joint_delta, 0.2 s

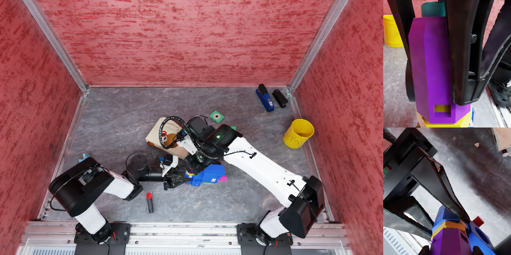R joints 46 89 83 -68 -15 6, 199 -35 195, 0 36 -93, 67 -69 -27, 31. L joints -39 101 21 75 50 -7, 189 -19 140, 0 -100 -6, -98 -1 18, 36. Camera -83 -38 924, 52 1 -85, 1 -100 -1

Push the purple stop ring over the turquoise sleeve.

R497494510515501497469 L502506496429512500464
